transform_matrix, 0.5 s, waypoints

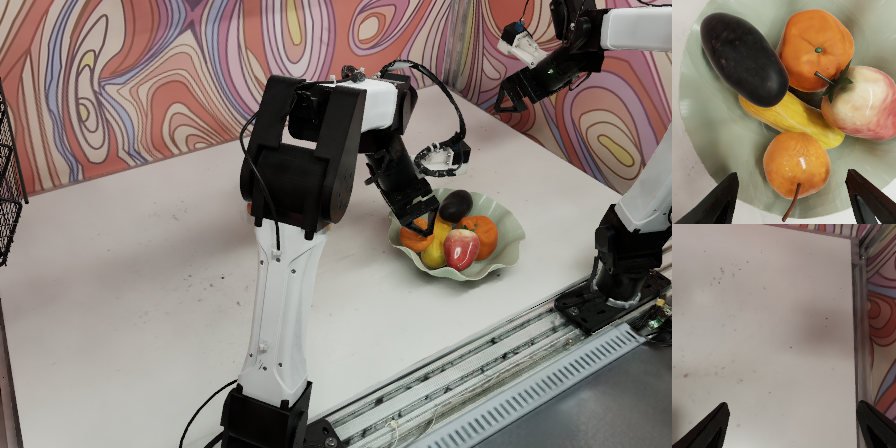R 367 -399 166, 65 0 -76, 13 -99 11, 94. L 236 -74 97, -9 -41 -91, -98 20 1, 77. Camera -301 385 659, 66 -38 -64, -50 -87 1
right matrix: 0.753 0.127 0.645 0.367 0.165 -0.986 0.001 -0.399 0.637 0.106 -0.764 0.166; gripper: 0.094
left matrix: -0.179 -0.980 -0.090 0.236 -0.889 0.200 -0.413 -0.074 0.423 0.006 -0.906 0.097; gripper: 0.077

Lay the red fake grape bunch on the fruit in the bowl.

right matrix: 0.753 0.127 0.645 0.367 0.165 -0.986 0.001 -0.399 0.637 0.106 -0.764 0.167; gripper: 0.095
left matrix: -0.127 -0.991 -0.039 0.285 -0.880 0.130 -0.456 -0.025 0.457 -0.024 -0.889 0.160; gripper: 0.072
